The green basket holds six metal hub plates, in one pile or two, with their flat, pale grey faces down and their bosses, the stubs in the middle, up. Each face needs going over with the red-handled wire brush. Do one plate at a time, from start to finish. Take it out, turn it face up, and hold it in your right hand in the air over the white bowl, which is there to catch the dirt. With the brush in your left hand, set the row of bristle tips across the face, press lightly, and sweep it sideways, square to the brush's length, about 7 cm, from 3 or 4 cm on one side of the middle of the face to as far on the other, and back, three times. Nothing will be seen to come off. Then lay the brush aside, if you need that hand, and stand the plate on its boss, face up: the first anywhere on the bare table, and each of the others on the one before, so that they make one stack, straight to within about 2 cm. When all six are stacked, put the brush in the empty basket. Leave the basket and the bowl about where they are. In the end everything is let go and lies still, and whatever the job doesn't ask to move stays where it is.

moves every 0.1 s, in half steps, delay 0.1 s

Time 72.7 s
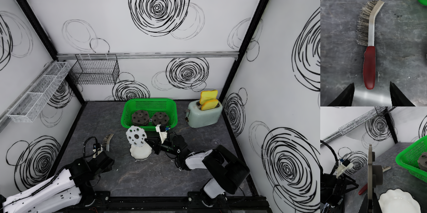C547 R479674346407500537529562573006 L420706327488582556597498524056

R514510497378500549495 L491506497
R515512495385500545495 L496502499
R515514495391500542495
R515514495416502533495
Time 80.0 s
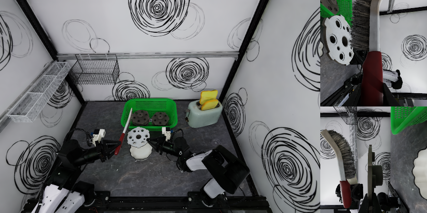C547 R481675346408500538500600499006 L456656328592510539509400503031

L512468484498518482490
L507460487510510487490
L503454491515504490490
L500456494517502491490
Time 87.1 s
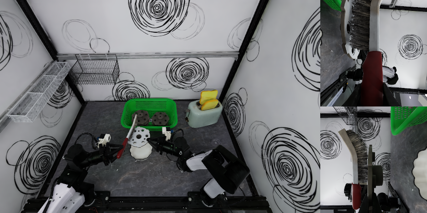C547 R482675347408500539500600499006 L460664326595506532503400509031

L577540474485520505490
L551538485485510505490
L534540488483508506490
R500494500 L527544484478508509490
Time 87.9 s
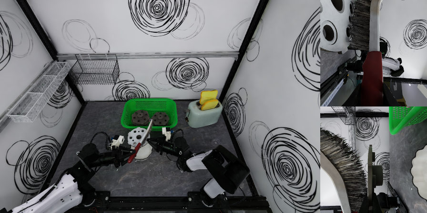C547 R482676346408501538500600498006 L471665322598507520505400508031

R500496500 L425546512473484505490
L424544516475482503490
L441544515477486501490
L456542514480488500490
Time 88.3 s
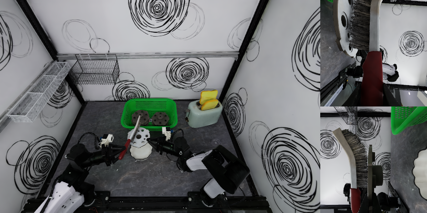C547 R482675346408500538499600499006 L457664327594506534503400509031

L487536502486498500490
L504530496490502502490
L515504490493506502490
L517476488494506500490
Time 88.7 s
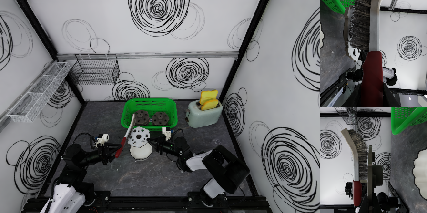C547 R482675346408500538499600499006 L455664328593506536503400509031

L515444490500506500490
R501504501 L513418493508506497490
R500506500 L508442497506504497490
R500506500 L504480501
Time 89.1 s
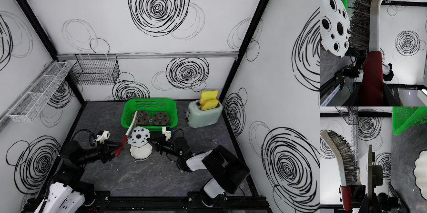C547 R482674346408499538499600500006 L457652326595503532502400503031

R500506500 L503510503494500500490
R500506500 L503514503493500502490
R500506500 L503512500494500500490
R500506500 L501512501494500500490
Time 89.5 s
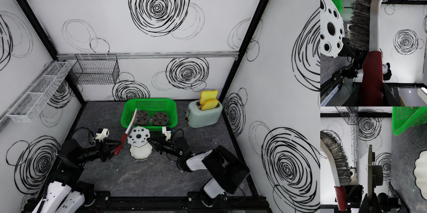C547 R482674346408499539499600500006 L457652326595503532502400504031

R500506500 L501510501
R500508500 L501510501
R500508500 L501510501
R500506500 L500510503
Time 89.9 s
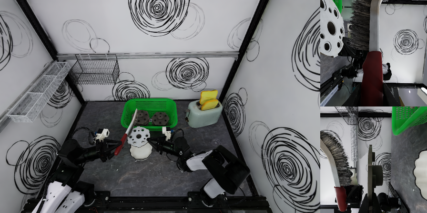C547 R482674346408499539499600500006 L458652326595503532502400504031

R500504500 L499508501
L499506501
hold
hold
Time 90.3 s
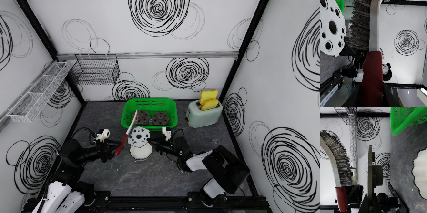C547 R482675346408500539500600499006 L458653326595504532502400506031

hold
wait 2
L495506487499500504490
L490512476496498507490
L480518472505492515490
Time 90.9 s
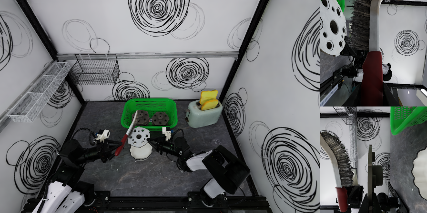C547 R482675346408500539500600499006 L457654325595505532503400508031

L473520477513486521490
L463526501531476538490
L457528519544466550490
R525506494501498499495 L453536541550462564490
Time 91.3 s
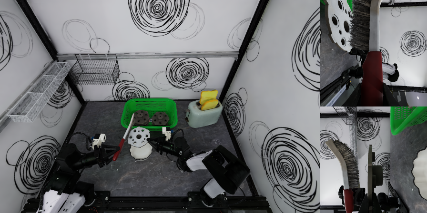C547 R482675346408500539500600499006 L454658323591512539512401501031

R551512490503496497495 L450544549550460570490
R583524485503496494495 L446568539539466578490
R600536485503498491495 L441586527526470583490
R604542484501498490495 L432600504509476586490
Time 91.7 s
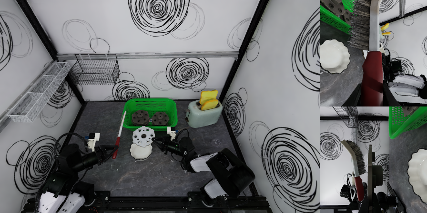C547 R493676348409501542501600500006 L447669330574532559548413488031

R601542481501496490495 L425606486498480586490
R601546481498496490495 L420606471488482582490
R599550481497496489495 L418602461483484578490
R596558484493498487495 L419594469483484575490
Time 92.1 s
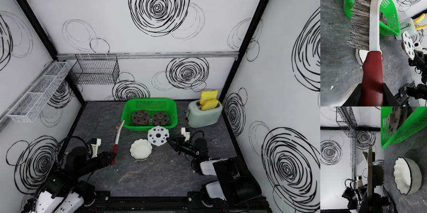C547 R513680350413504550504600501006 L439687326553561559578437495031

R594564485488498489495 L415588482485482574490
R593574489483502489495 L413582513490478574490
R592584491476506491495 L412582535496476576490
R588592501469510492495 L412572566503472575490
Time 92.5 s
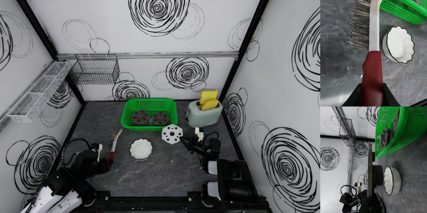C547 R532685354420508560512599503006 L429700325525579556594466505031

R587590511467512494495 L417552592514472569490
R584584528467518494495 L437542595519476549490
R581582534464522494495 L455544584519484532490
R556578528466518498495 L473544554516492518490
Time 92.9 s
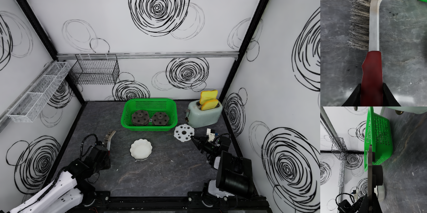C547 R549693362432518571520598494006 L419713335496583556599494516031

R537572525466514504495 L482542536512496511490
R511558505470504508495 L485532519506496508490
R497544492476498510495 L482526507502496510490
R491532483480496512495 L483510506503496508490
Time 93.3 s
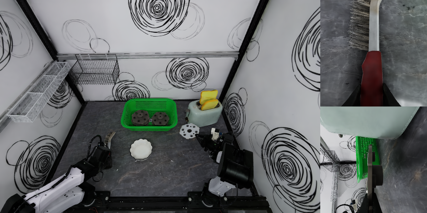C547 R555698367439526575522596485006 L418721338492583556599498517031

R490530485483496512495 L484506502502496507490
R490530485483496512495 L483504498500496508518
R491530483483496512495 L483502498499496507518
R490526485483496512495 L483502498499496507516
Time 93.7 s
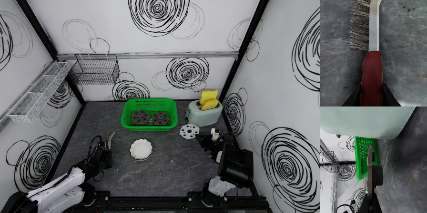C547 R555700367439527574522596483006 L418721339493582557598497517047

R490518485487496510495 L483506492497496509500
R490508487493496507495 L487506490496498507500
R493502490497496506495 L490508490494498506500
R491500492497496506495 L488496478487500507500
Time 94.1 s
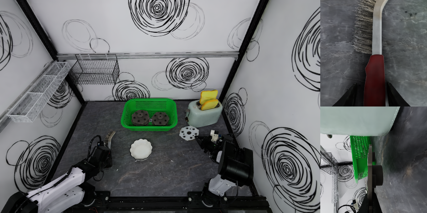C547 R554702366438529573519596478006 L416721339490581558598499519047

R493500493499496504495 L485484469483502509500
R491500492499494504495 L498440484482504507500
R493500493 L511402505483506506500
R494500494 L533380540480512503517
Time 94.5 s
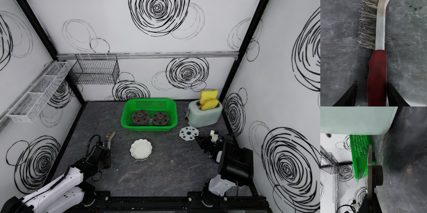C547 R554702365437529572518596478006 L416713338488583554598503518047

L547384556475518503517
L558402567469522504509
L565410574468526502500
L571422579469528501500
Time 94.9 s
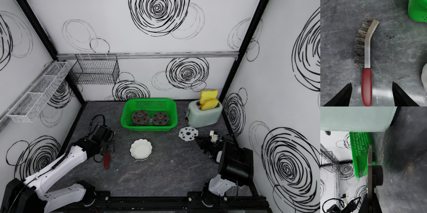C547 R553702365436528571518596478006 L424695352488588546599508509063

L575430583470530499500
L578448586472532498500
L578460589473534496500
L581474594477536495500
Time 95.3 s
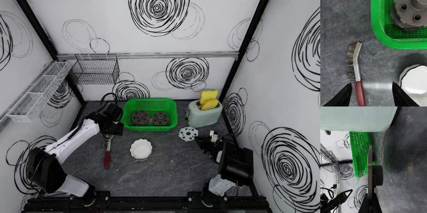C547 R553702365436528571518596478006 L436684370493592538599509494063

L584484600479538493500
L589500604484538490500
L589512607488540489500
L584526600493538487500
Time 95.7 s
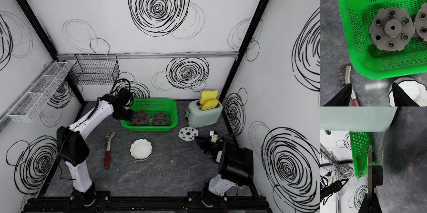C547 R553702365436528571518596478006 L450682391502594534597507477063

L580532596497536486500
L564532578498528487500
L552530564500520489500
L532518533498512490500
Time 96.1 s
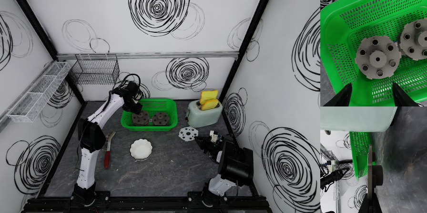C547 R553702365436528571518596478006 L460687407509593535593504464063

L519508512497508492500
L511504500496506493500
L511500500496504493500
L510500501497502494500
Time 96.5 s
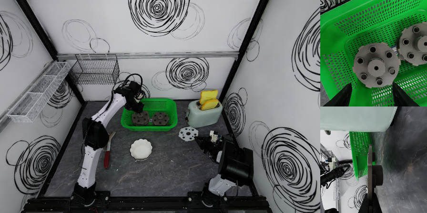C547 R553702365436528571518596478006 L461688408511593535592504461063

L511502500497502494500
L507508498496502496500
L506510497
L503506500
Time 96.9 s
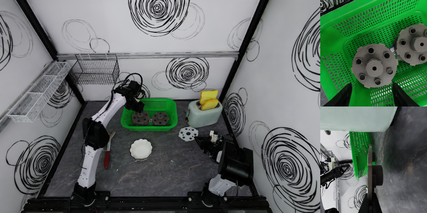C547 R553702365436528571518596478006 L462688408513593534592501461063

hold
L501496501
hold
hold
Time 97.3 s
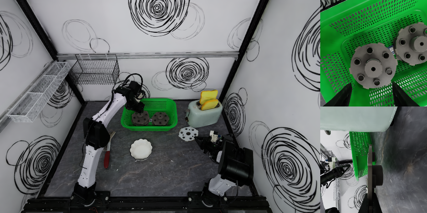C547 R553702365436528571518596478006 L463689408514593533592501460063

hold
R502502504503502497495
R502506507506502497495
R502518507506502497495
R500526508506502497495
R499534504500502497495
R497538500497504497495
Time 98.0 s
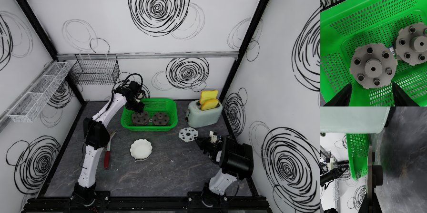C547 R554707365436529571517596477006 L463689408514593533592501460063

R500534497494506497495
R501530496493506499495
R500518497494506497495
R500516497494506497495
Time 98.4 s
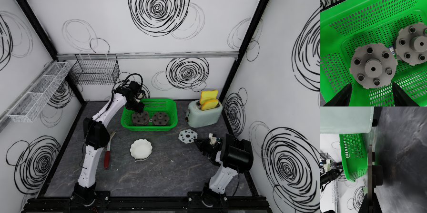C547 R554710365436529571516595475006 L463689408514593533592501460063

R499506499500502497514
R496496502506500497507
R496496502506500497515
R499506499499502499508
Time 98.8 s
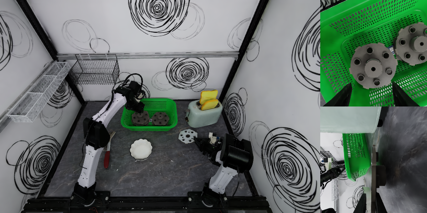C547 R554708366435527571518596480016 L463689408514593533592501460063

R497514497494504500506
R500518497492506500500
R500520497490506499500
R500522494489506500500
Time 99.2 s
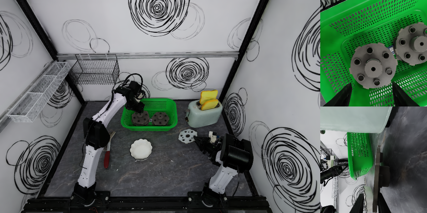C547 R553706366434525571518597484022 L463689408514593533592501460063

R500522494489506500511
R500522494489506500511
R500522494489506500506
R500518497492504500500
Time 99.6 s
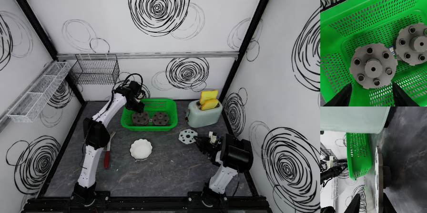C547 R553707366435526572519597482033 L463689408514593533592501460063

R500510497493504502500
R501506499
R499502499499500501512 L504512510503500497500
R500498500500500500512 L509522520507500496500
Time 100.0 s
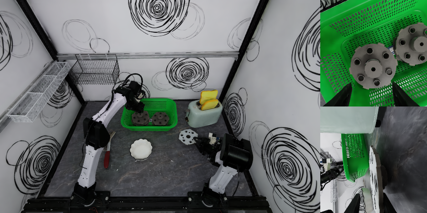C547 R553709365437528572518596478038 L463689408514593533592501460063

R500498500500500500518 L512542522507500496500
R500498500500500500512 L512548525508500497500
R500496500503498500506 L510544521507500496500
R500496500 L509540517506500497500
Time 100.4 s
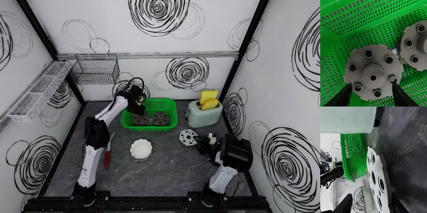C547 R553710365437529572517596477056 L463698410513594533592501460063

R500496500 L507534510
R500496500 L503530503501500499500
R517498483501502499500 L501516501
R532502464500506500500 L504498504
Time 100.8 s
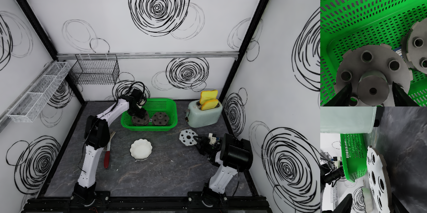C547 R553710365437529572518596477056 L463706410513594532592501460063

R561488453510514493500 L504492507504500498491
R582474451518522484500 L503492503503500500491
R541438484543508458500 L501492501501500499489
R488410516564492436500 L501494501501500499494
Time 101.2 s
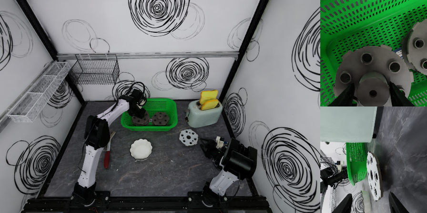C547 R564707360447527580520596481056 L463706410514593533592501460054

R436408527576476420491 L501494501501500499460
R430416527583476413491 L501494501501500499460
R431432520586478410495 L501494501501500499460
R432440516589478410500 L501494501500500500460
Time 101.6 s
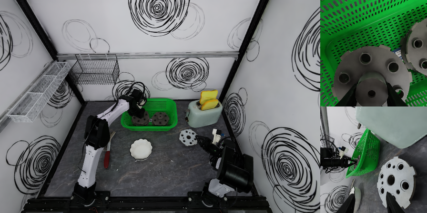C547 R552694361441517579555580524048 L464706410514593533592500460043

R431452511590478409500 L501494501501500501460
R431460506590478409500 L501494501
R428466500591480410500 L503466506507500498490
R426470499593480412500 L507438510513498495490
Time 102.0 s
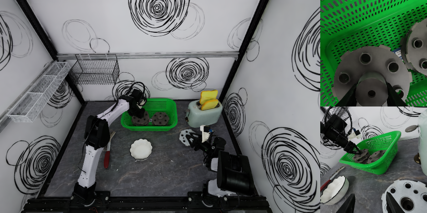C547 R539689361433511574571540558048 L464706410514593533592500460043

R425472495594482413500 L513388512522498491490
R426474493596484417500 L519340518532498487490
R425470489600484421500 L526290511543498481490
R425474489600486424500 L531250502552498478490
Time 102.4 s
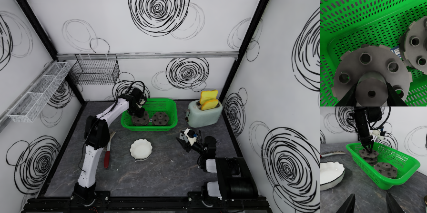C547 R522686357423507563560474576048 L464699409515593534592500460043

R422470486604486428500 L523286450541500484490
R420464485606486433500 L515344406525502491490
R420460482609484438500 L503420364504504501490
R419458481610484442500 L497474350490506507490
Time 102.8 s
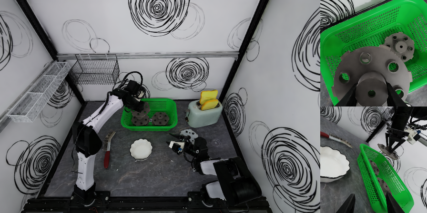C547 R507684351415505552531424558048 L468674396520587545590501457043

R419462478606484450500 L494496350487506507490
R419464475601484455500 L491494353489506506490
R432468482580486468500 L493476363496506502490
R443474487560490477500 L496462374500506497490
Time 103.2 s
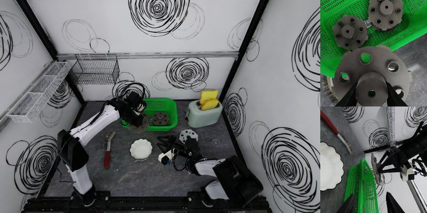C547 R492679344408500538506401516048 L466678368516594530587501450043

R470488502535498486500 L499464402504506496490
R487494510520504491500 L498474424504504496490
R499498516508508494500 L498484462506500497490
R500498517503508497500 L498488490506496497490
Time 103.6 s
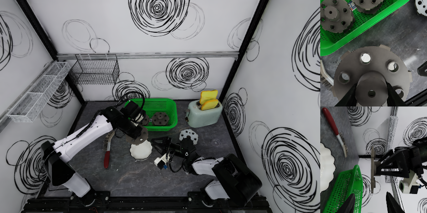C547 R489678343406500535500400501048 L467675353518594528583500445043

R499496516501508499500 L499486507508494497490
R499492516501506501500 L500484511510496496490
R499494513 L502484513510496496490
R500498508 L503484511510496496490
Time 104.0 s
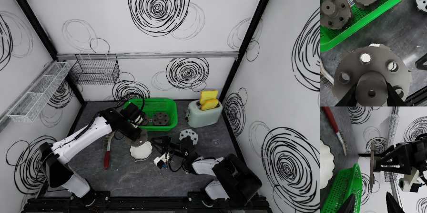C547 R489677344407500536500400500048 L466675351517595527584500445043

R502500504 L503484511508498494490
L504486510508498494490
L504490507506500497490
L503496506
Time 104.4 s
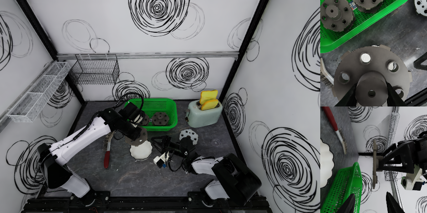C547 R489677345407500537500400500048 L466673352519593531584501446043

L503500503
hold
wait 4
R486496509501502499500
R473494516501506499500
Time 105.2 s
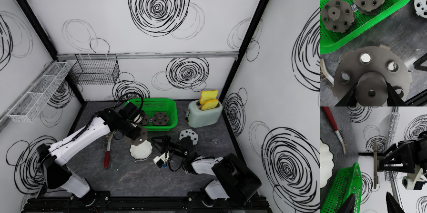C547 R489677345407500537500400500048 L466673352519593531585501447043

R476494516501506499500
R476500513500506497500
R480504512498504496500
R476504510
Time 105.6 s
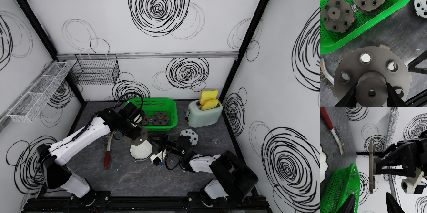C547 R484675347408499539501400499048 L466673352519593531585501447043

R479506510
R483508509
R483510506
R483510503500500494500
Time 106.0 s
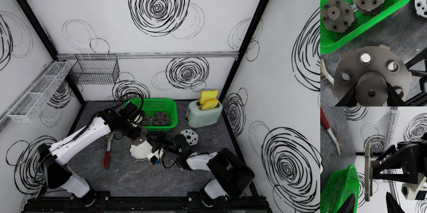C547 R481674349408499539501400499048 L466674353519593531585501447043

R482512502
R486512503
R493510502500500497494
R497508500500500497494
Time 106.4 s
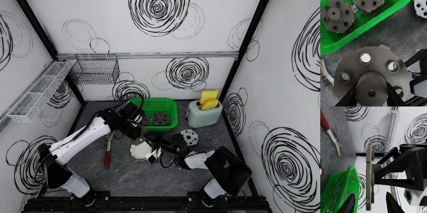C547 R479675349408500538500400500045 L467673353519593531585501447043

R497506500
R499504499
R499504499
R499504499
R499504499501500499493
R499504499500500497492
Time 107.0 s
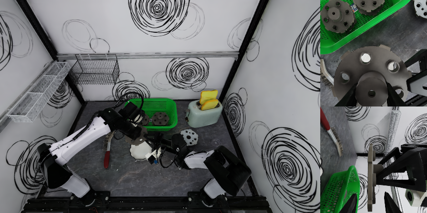C547 R479675349408500538500400499039 L467673353519593531585501447043

hold
hold
hold
hold
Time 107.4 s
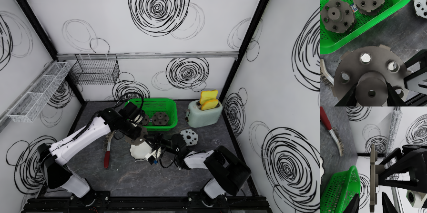C547 R479676349408501538499400500035 L467673353519593531585501447043

R500496500501500501465
R500496500501500501465
R500496500501500501487
R500502500500500500495
